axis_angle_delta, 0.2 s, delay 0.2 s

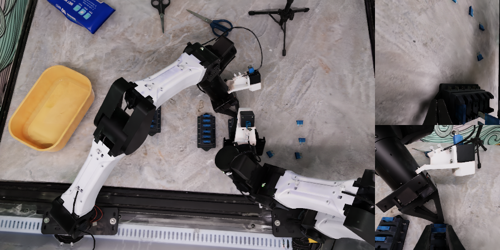R 255 -120 73, 92 1 -38, 2 -100 1, 17. L 299 -119 19, -40 -57 -72, -82 -12 55, 0. Camera -2 -5 845, 31 3 -95, 1 -100 -3

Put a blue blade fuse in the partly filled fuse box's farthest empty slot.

right position: -0.2 -0.3 -0.4; rotation: -0.54 0.67 0.51 0.6; gripper: 0.2
left position: -0.1 1.2 -2.5; rotation: 1.00 -0.09 0.00 4.1
